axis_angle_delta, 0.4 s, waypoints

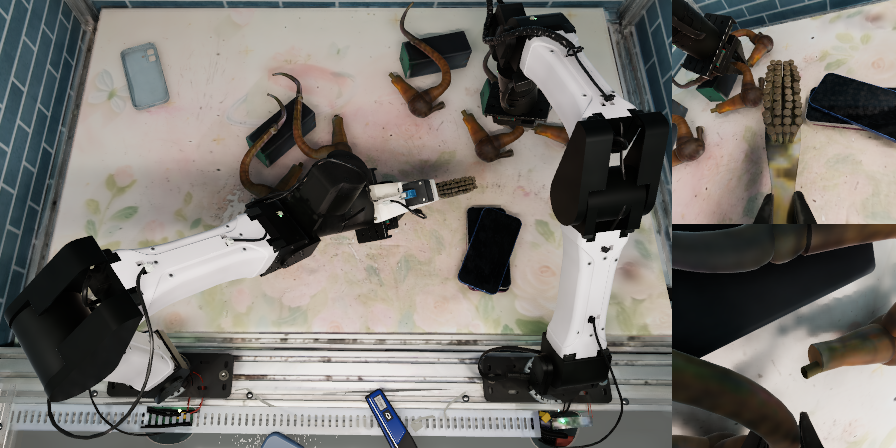R 445 -300 56, 1 -35 -94, -32 -89 33, 20. L 259 -74 149, 37 -78 -51, -92 -23 -32, 14. Camera -30 22 843, 34 2 -94, 1 -100 -1

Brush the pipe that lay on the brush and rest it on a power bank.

right position: -0.1 0.0 -0.2; rotation: 0.48 0.85 0.20 0.6; gripper: 4.0
left position: 0.0 0.0 0.1; rotation: -0.78 -0.62 -0.01 0.2; gripper: 0.0
